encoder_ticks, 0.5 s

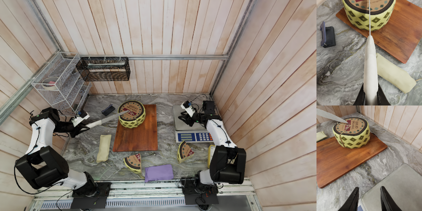R joints -8 83 60 -28 -50 -44, 367 -225 197, 50 71 -50, 82 -58 -1, 31. L joints 31 86 75 -72 40 80, 296 353 190, 40 -51 -76, -79 -62 0, 15. Camera -114 -66 890, 63 -2 -77, -2 -100 0
1960,2997,2734,1730,1482,1551,31,2399,3029,2907,1223,2503,2961,15

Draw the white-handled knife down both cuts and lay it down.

1960,2997,2734,1730,1482,1551,30,2398,3022,2842,1284,2502,2952,0
